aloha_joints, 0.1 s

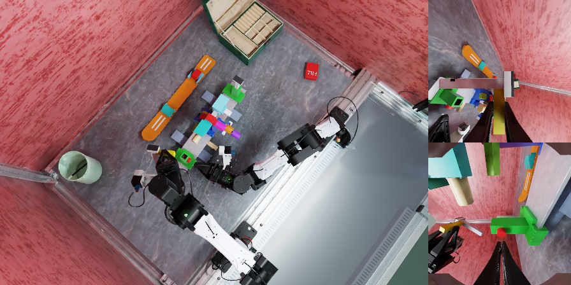R joints 73 134 73 62 59 91, 297 164 119, 97 24 1, 1 0 -100, 0. L joints 0 73 65 -24 27 -71, 381 220 275, 75 -46 -48, 37 -31 88, 15. Camera 149 255 1323, 13 -16 -98, -77 -64 0
[-0.007, 1.272, 1.139, -0.426, 0.473, -1.235, 0.17, 1.274, 2.342, 1.274, 1.073, 1.023, 1.582, 0.00]

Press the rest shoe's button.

[0.031, 1.190, 0.950, -0.055, 0.743, -1.365, 0.00, 1.276, 2.351, 1.282, 1.077, 1.028, 1.575, 0.00]
